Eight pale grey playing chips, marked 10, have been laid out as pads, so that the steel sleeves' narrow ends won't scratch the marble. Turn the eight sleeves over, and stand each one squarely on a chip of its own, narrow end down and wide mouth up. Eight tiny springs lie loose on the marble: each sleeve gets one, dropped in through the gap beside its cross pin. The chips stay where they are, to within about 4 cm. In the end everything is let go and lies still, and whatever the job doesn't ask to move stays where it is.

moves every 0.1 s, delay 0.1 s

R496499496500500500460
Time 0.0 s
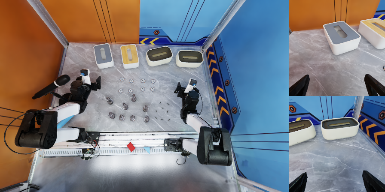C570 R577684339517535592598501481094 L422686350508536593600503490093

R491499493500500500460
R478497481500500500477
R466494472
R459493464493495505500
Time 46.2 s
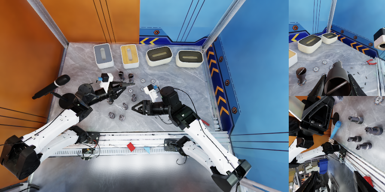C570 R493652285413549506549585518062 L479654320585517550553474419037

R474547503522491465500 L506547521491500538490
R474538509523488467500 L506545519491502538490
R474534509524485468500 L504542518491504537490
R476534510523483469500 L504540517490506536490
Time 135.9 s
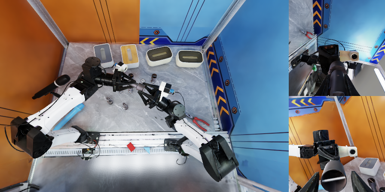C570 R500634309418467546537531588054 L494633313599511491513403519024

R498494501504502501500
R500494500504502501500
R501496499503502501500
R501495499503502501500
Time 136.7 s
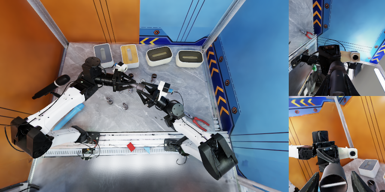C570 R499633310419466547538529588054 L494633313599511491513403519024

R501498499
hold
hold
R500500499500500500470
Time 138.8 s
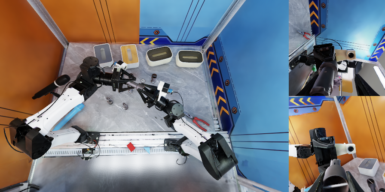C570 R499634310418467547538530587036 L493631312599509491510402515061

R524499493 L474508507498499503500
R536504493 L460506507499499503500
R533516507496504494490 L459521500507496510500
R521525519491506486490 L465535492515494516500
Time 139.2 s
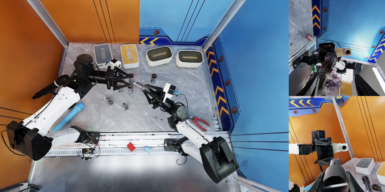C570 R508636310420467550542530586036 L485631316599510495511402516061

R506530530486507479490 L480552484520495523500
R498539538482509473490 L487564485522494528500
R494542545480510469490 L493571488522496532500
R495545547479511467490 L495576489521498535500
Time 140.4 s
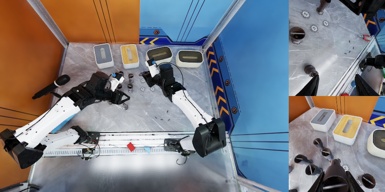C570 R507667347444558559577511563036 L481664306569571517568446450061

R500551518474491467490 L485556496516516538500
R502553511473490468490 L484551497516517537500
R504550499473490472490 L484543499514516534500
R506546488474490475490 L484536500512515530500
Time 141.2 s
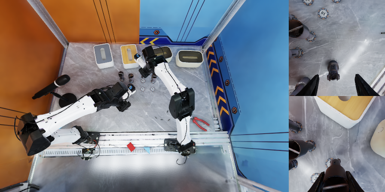C570 R505688360474592529570497571036 L480682304535591522564494424061

R502508484492497496490 L488515496500502511500
R501507487493498497490 L489515496499501510500
R500508487493498498490 L489515495498501510500
R500508487493498498490 L489515495498501509500
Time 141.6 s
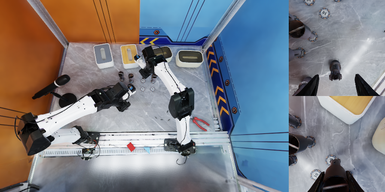C570 R506688359476593527569497572036 L480683305533591523563497423061

R500507488493498498490 L490513496498501508500
R500506490494499499490 L493508497499501505500
R500504493496499499490 L495505498499501503500
R500502495 L497503498
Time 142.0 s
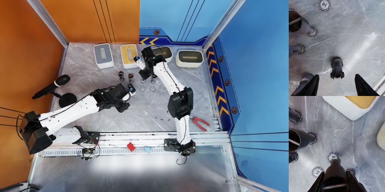C570 R506690357478595522568499573036 L477685304527594522563500422061

R499500498 L499502499
L499502499
hold
hold
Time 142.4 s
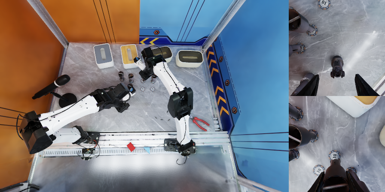C570 R506690356478595521568500574036 L477686304527594521562500422061

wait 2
R498503502 L500513499500500500491
R497506502501500501490 L500522499500500500491
R496508503 L501526500500500500494
R497506503 L504516502
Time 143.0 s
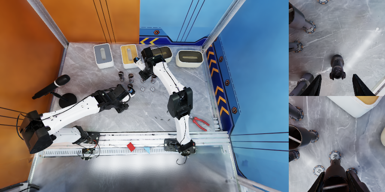C570 R506690356478595520567500574036 L476690303525595520562500422053

R498509502 L506511504502500497500
R500511500 L507509504502500497500
R500512500 L505511503502500498500
R500512499 L504510503
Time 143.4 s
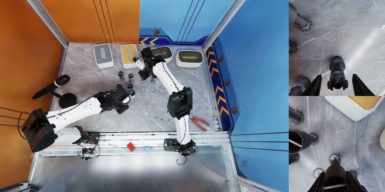C570 R505691357477595522567499574036 L476695303525595520562500422053

R500511499 L504509502
R501511499 L504508502
R501511498 L504508502
R501511498 L504508502
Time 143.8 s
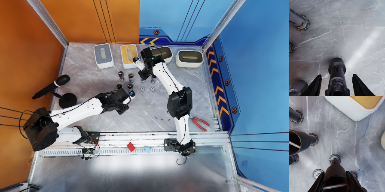C570 R505692357477595522567499574036 L476698303525595520562500422053

R501510498 L503505503
R501508499 L503502503
R501508499 L503500502
R501508499 L502500502
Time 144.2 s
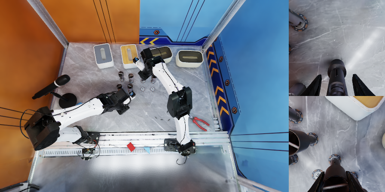C570 R505692357477595522567499574036 L476700303526594520562500422053

R501507498 L502501502
R500503499 L502501501
R500501500
hold
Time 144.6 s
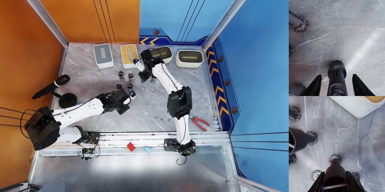C570 R505695356477595521567500574036 L477700303526594521562500422053

hold
hold
hold
hold
R500499500500500500525 L499500500500499500460
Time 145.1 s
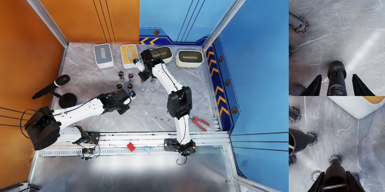C570 R505695356477595521567500574036 L477700303526594522562501421053

R500499500500500500525 L500500500500499500460
R501499499500500500518 L500500500500499500477
R501500498 L500500500499500500487
R501500498 L500499500499500500487
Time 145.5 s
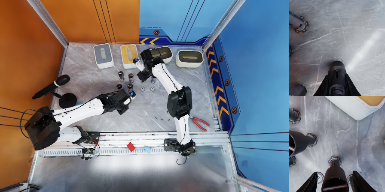C570 R505694357476595522567499574060 L477700303526594522562501422026

R502500497 L500499500499500500487
R502495497501502502500 L500496500498497496490
R502489497503503504500 L500492499497495493490
R502472495510506511500 L501482499493489485490
R502452496517508518500 L503471499490484477490
R502439491523510525500 L507460500486480470490
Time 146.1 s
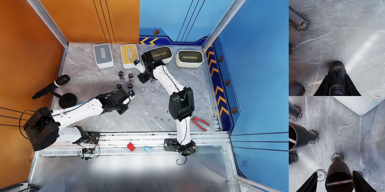C570 R506694353474594523569502572060 L476700303529594520567496426026

R499431491527510530500 L514451503486479466490
R500435488527510532500 L520445505485480463490
R500438486527509534500 L523444505484481461490
R499442482526507535500 L524442506482483460490
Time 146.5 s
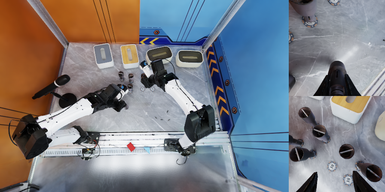C570 R508679342455578543575507566060 L476691303548586517578468446026

R499441478526505536500 L525439506482485458490
R499438476527503536500 L527434507481488457490
R500435474527501537500 L527429506481490457490
R502434470527499537500 L528423506480494456490
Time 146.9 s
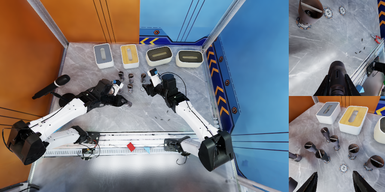C570 R510668330437551558575519564060 L479681306569571513572435473026

R503433467526497537500 L527418506480496456490
R503432463526494536500 L527413506479501456490
R503430460526492536500 L526409505478505457490
R501430459526490534500 L525405505478511460490
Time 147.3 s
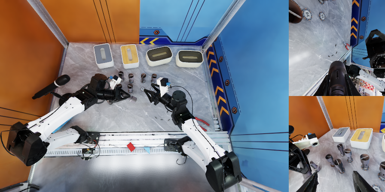C570 R511655318424515563564531570060 L485667309588547509547412501026

R500431457526489533500 L524401505478515462490
R493440469523490528500 L520403504489514470490
R487450478520491523500 L515409501499512478490
R487463490515494517500 L508425497505509485490
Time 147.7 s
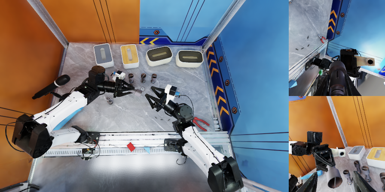C570 R509641307418481554547533582060 L492650313598522497522406526026

R493475497512497513500 L505441496508507489490
R501479501509501509500 L502461494507506492490
R504482502507503507500 L501470495507505493490
R505484501506503505500 L500472495507505493490
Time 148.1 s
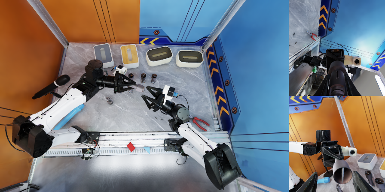C570 R505637305417470547538531587060 L493640314599516495517405526026

R504487502505503504500 L500472495508505493490
R504490503503503504500 L500471495509505493490
R504491504503503503500 L500471495510505493490
R503493504502503503500 L500473496509504493490
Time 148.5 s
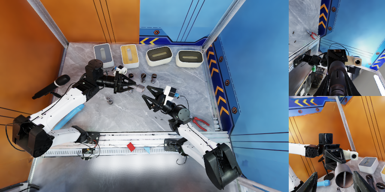C570 R506634304418466546537529588060 L494639314599515493516405527026

R502495504501503502500 L499479497508503495490
R501496503 L499487497506501497490
R500497501 L499492498503500498490
L499495499
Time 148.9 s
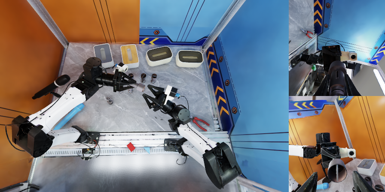C570 R506633305420464548539529587060 L494634313599511490513403521026

L499497499
L499499499
hold
L499503501
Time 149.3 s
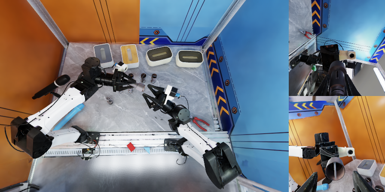C570 R506633306420464548539529587060 L494633312599510490511402518026

L500504501
L500504501
L500504501
L500504501
L500504501
R495500503500500499494 L500504501
R490499506500500500494 L500504501
R488500508 L500504501
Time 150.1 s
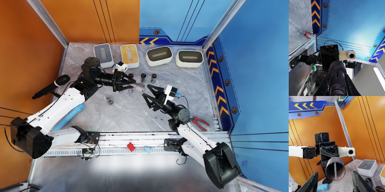C570 R506632305420464547538529588056 L494633312599510491511402518026

R492503508 L500503501
R495503507
R495500506
R493500507
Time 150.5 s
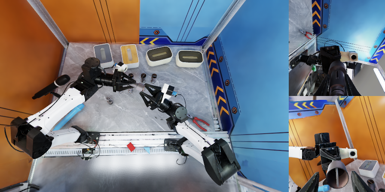C570 R502632307419464547538530588054 L494633312599510491512402519026

R492501507
R493501507
R495502506
R498502505
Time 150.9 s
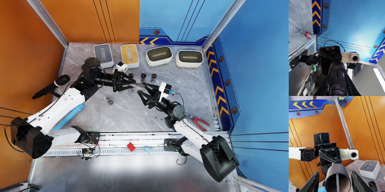C570 R500632308419464547538530588054 L494633312599510491512402519026

R499502504
R500502502
R500501502
R500502502
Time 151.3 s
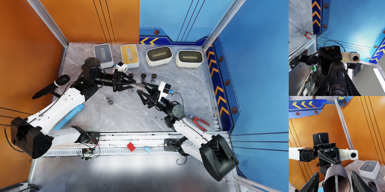C570 R499632309420464547538530587054 L494633312599510491512402519026

R500502502
hold
hold
hold
hold
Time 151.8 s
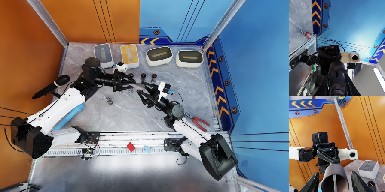C570 R499632309420464548539529587054 L494633312599510491512402519026

hold
hold
hold
R500501500500500500470
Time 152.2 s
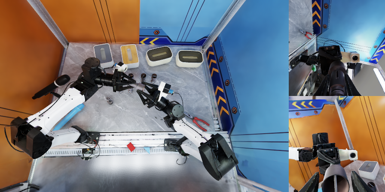C570 R499632309420464548539529587054 L494633312599510491512402519026

R500501500500500500470
R500500500500500500483
R500500500500500500488
R500500500500500500488
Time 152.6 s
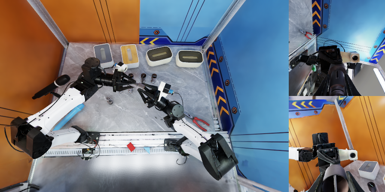C570 R499632309420464548539529587036 L494633312599510491512402519026

R500500500500500500488
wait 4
L500500500500500500537
R501500500 L499500500500500500537
L499501500500500500526
R503493496
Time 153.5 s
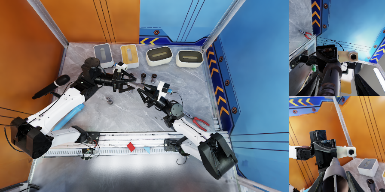C570 R499635310419467549540531586036 L494633313599510491511402518061

R504490495504500502490 L499501500
R504490495504500502490 L498501500
R508490493504500502490 L493501501
R512491490503499502490 L489501503
R528499489503499502490 L471500506501498502500
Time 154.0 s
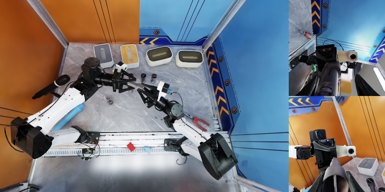C570 R499634309419467549539531587036 L493633313599510491511402518062

R541509490501500501490 L455500506503497503500
R541523501492505493490 L448512503511491510500
R531530509484508486490 L450525498517487516500
R518535517477510480490 L459540494521487524500
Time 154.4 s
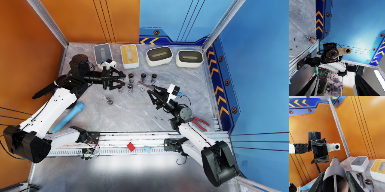C570 R513637310422469555546531583036 L480633316599514501514402514062

R512549527471512475490 L462553497523486530500
R509561537465513471490 L465564499522489535500
R511566542464515469490 L466569501521491539500
R513566539465515467490 L466567501520495541500
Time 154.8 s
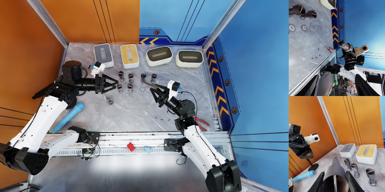C570 R516645316425497566561535571036 L470643314592535518537407494062

R513565536466514466490 L466564500520498543500
R514562531467512466490 L467561498519502544500
R514558528468510466490 L469559497517506545500
R513555523468506466490 L469556498515509545500
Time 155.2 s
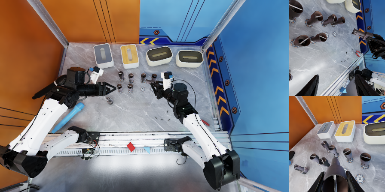C570 R519662329442541570581530550036 L462659314573562530568430480062

R512554520468504467490 L468555498513511545500
R512553514468502468490 L469555499510513545500
R512554509468501468490 L469555498508514545500
R511549499470499472490 L473548498505514540500
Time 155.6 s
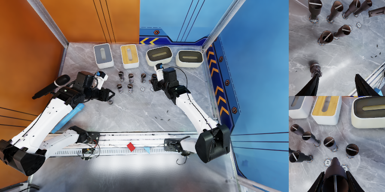C570 R521676340464574557591515539036 L456673314548582532586464463062

R511544491472498475490 L477541498504513536500
R510533484477498482490 L481530499502510528500
R509525483481499486490 L484523498501508522500
R507516483486499491490 L486515497500504515500
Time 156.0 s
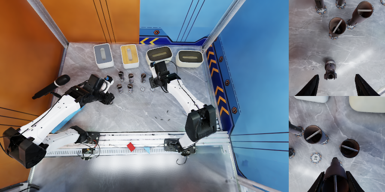C570 R522687343481590540592503538036 L453683314527591531587491451062

R505510485490499494490 L488511496499502511500
R503507486492499496490 L490509495499501508500
R502505488493499497490 L491509495498501507500
R502505488493499497490 L492509494497501507500
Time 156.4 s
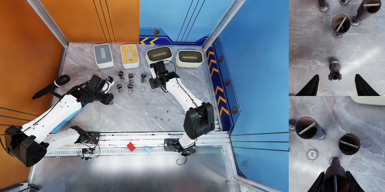C570 R524689342485592536593500538036 L452684314522592532586497450062

R501505489493499497490 L493509494497501506500
R501505490494499497490 L494508495497501505500
R502506491495500498490 L495506496498501504500
R503505493496500499490 L497503497
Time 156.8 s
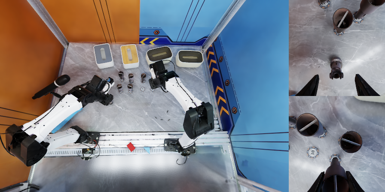C570 R523689340486593533592500539036 L451685313519593530586499449062

R503503496 L499502499
R501502498 L500501500
hold
hold
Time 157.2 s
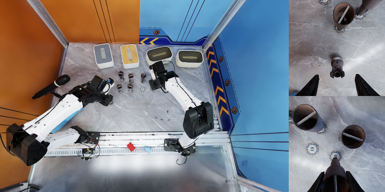C570 R524690339487595530592500539036 L450686313517594529586500448062

hold
hold
R499503503502500501490 L500510500500500499490
R498506504 L500519500500499499490
R498508505504500501490 L501524501500499499494
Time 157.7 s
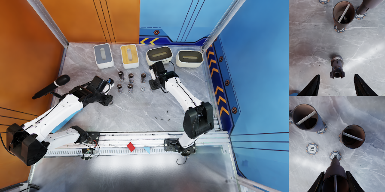C570 R524690339487594530592500539036 L450688312517594528585500448055

R499509503503500501490 L503515504
R500510501 L505510508503499497500
R500508501 L505507508504499497500
R500508501 L504509506503499497500
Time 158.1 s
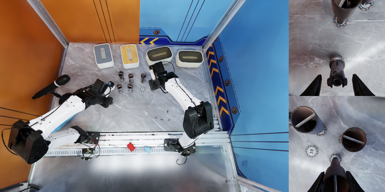C570 R524691340486594532592500539036 L449694311516595527585500448052

R500509501 L504509505502499498500
R500510499 L504507506502499498500
R500510499 L504507506503499498500
R501510499 L503507505503499498500
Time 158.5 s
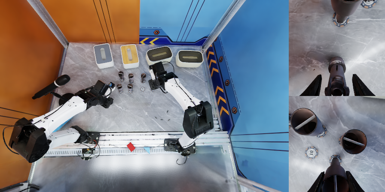C570 R523692340486593533592500539036 L449698311516595527585500448052

R501509499 L503507505502499498500
R501508499 L504503505
R500507499 L504500505502499498500
R501507499 L503498504
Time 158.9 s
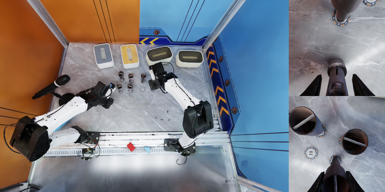C570 R523693340486593533592500539036 L449700312516595528585500448052

R501506499 L502498504
R501504500 L502499503
R500501501 L502499503
L502499502
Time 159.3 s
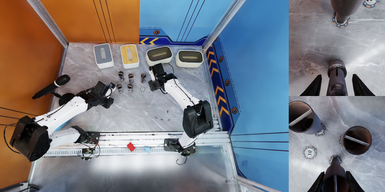C570 R523694340486593533592500539036 L450700312517594528585500448052

L501499502
hold
hold
hold
